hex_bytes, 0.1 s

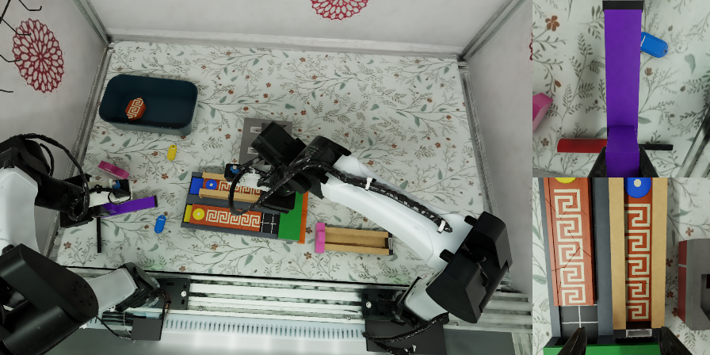R 13 670 203, -33 94 5, 13 0 99, 59. L -363 697 171, 20 98 4, 22 -1 -97, 20. Camera 800, 2 94 34, 100 -2 0

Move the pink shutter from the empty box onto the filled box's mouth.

78C7CE7EE800800800650800800800800800800F50
